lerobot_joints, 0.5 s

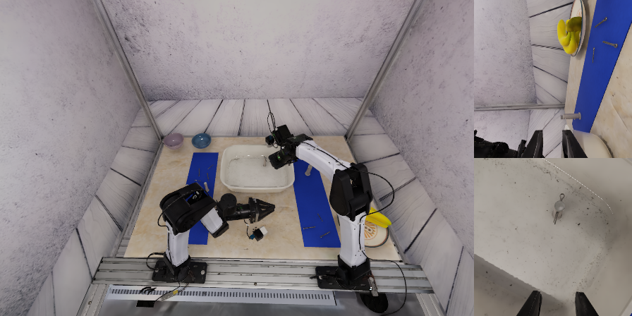R joints 27 120 104 -51 1 -5, 451 -84 124, 38 16 -91, 51 -86 7, 27. L joints -44 109 25 81 35 91, 216 -44 124, 17 -98 -4, -2 4 -100, 16. Camera -157 50 862, 65 6 -76, 4 -100 -4
{"right_j1.pos": 27.2, "right_j2.pos": 119.6, "right_j3.pos": 104.3, "right_j4.pos": -51.1, "right_j5.pos": 1.4, "right_j6.pos": -5.0, "right_grip.pos": 31, "left_j1.pos": -43.9, "left_j2.pos": 108.7, "left_j3.pos": 24.5, "left_j4.pos": 81.1, "left_j5.pos": 35.4, "left_j6.pos": 90.6, "left_grip.pos": 18}

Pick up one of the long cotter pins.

{"right_j1.pos": 25.1, "right_j2.pos": 107.3, "right_j3.pos": 89.3, "right_j4.pos": -54.7, "right_j5.pos": -2.4, "right_j6.pos": -23.9, "right_grip.pos": 26, "left_j1.pos": -43.9, "left_j2.pos": 108.7, "left_j3.pos": 24.5, "left_j4.pos": 81.1, "left_j5.pos": 35.4, "left_j6.pos": 90.6, "left_grip.pos": 16}
